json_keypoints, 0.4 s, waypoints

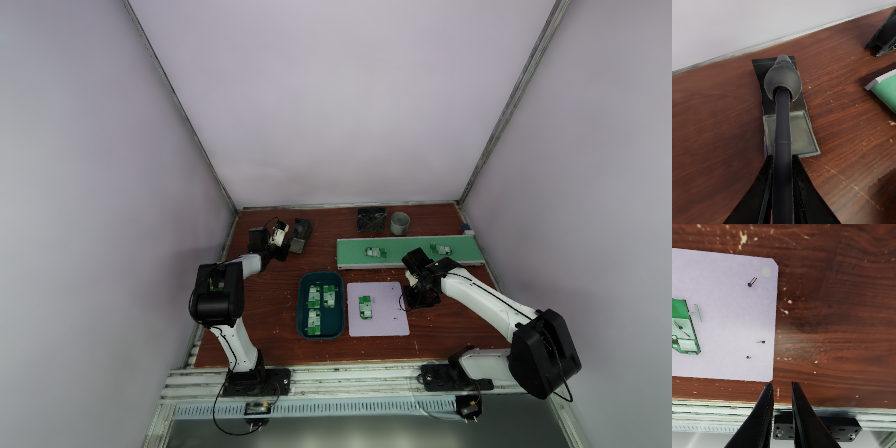R 205 -211 87, 5 1 -100, 8 -100 -1, 16. L 476 262 70, 69 -32 -64, -43 -90 -1, 16. Camera -106 35 898, 64 1 -77, -2 -100 -3
{"right": {"points": [199.3, -213.1, 207.3, 203.3, -193.5, 87.6, 206.3, -229.2, 87.2]}, "left": {"points": [392.8, 300.5, 146.8, 468.2, 245.4, 69.4, 483.7, 277.8, 69.7]}}

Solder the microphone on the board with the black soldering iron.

{"right": {"points": [199.3, -213.0, 207.3, 203.2, -192.8, 87.6, 206.4, -229.7, 87.2]}, "left": {"points": [299.8, 344.6, 199.2, 373.0, 298.3, 115.5, 381.9, 316.2, 115.8]}}
